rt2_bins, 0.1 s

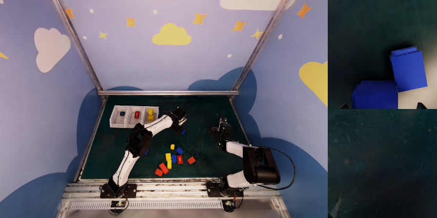R 369 -350 63, 76 -20 -62, -27 -96 -1, 97. L 382 -54 42, 22 -22 -95, -73 -69 0, 65. Camera -113 48 908, 63 -1 -78, -1 -100 0

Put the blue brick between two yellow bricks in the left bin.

0 128 128 128 128 128 128 1 128 128 128 128 128 128 84
